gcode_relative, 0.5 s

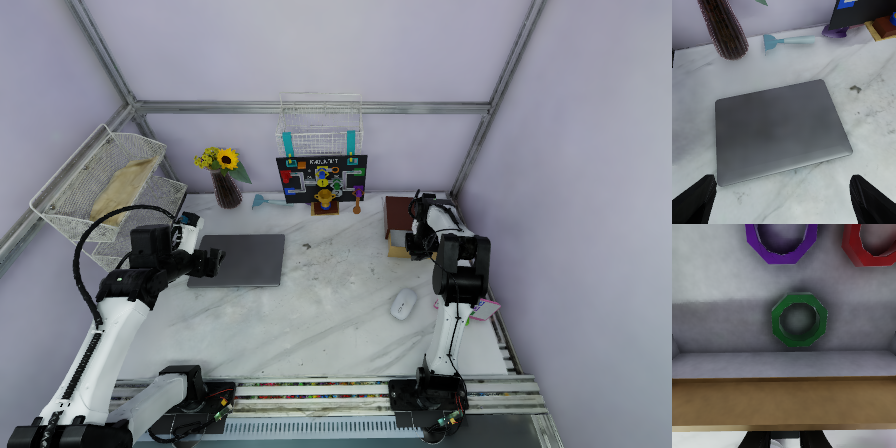R 398 -339 50, 0 0 -100, -8 -100 0, 18. L 300 282 235, 73 -16 -67, -21 -98 0, 90. Camera -130 -54 881, 63 -1 -78, -1 -100 1

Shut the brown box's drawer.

T1 G91 G1 X43.5 Y-3.4 Z-1.0 A-0.1 B0.1 C0.0 S0.0
T2 G91 G1 X0.0 Y0.0 Z0.0 A0.0 B0.0 C0.0 S90.7
